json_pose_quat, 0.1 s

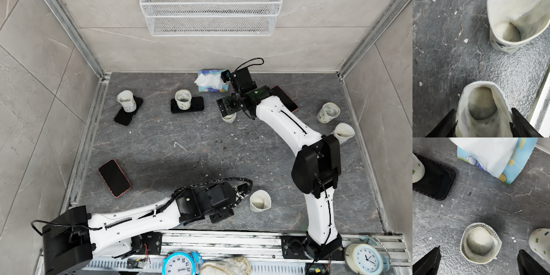R 512 -31 108, 49 26 -83, 47 -88 0, 79. L 134 -12 78, 19 -44 -88, -92 -39 0, 58. Camera 23 36 842, 42 3 -91, 2 -100 -2
{"right": {"position": [0.512, -0.031, 0.108], "rotation": [0.072, -0.928, -0.232, -0.282], "gripper": 0.079}, "left": {"position": [0.134, -0.012, 0.078], "rotation": [0.137, 0.808, -0.535, 0.207], "gripper": 0.058}}

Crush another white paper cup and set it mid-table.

{"right": {"position": [0.512, -0.031, 0.112], "rotation": [0.072, -0.927, -0.233, -0.283], "gripper": 0.080}, "left": {"position": [0.134, -0.012, 0.081], "rotation": [0.140, 0.808, -0.533, 0.208], "gripper": 0.052}}
